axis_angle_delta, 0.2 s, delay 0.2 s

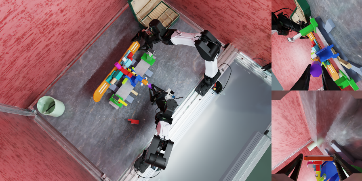R 493 -167 104, 56 66 -51, -63 -7 -78, 77. L 243 -11 132, 91 -35 -23, -1 52 -85, 24. Camera 149 255 1323, 13 -16 -98, -77 -64 0

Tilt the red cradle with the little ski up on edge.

right position: 0.2 0.3 -0.3; rotation: 0.36 0.85 0.39 0.3; gripper: 7.8
left position: -1.3 -0.9 -0.4; rotation: -0.05 0.31 -0.95 4.2; gripper: 0.0
